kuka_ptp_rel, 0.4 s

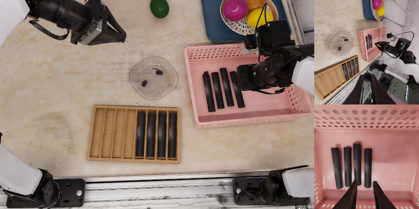R joints 9 87 53 -41 0 3, 308 -256 77, 28 4 -96, 11 -99 -1, 31. L joints -15 101 98 -69 46 -21, 337 96 256, 4 -75 -66, -4 -66 75, 11. Camera -5 16 710, 36 -2 -93, -1 -100 1

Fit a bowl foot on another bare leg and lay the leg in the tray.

R: PTP_REL {A1 -0.38, A2 3.05, A3 -4.50, A4 7.74, A5 -0.57, A6 -0.20}
R: GRIP(30.1)
L: PTP_REL {A1 -0.01, A2 -0.21, A3 -0.30, A4 0.40, A5 0.13, A6 0.02}
L: GRIP(0.0)
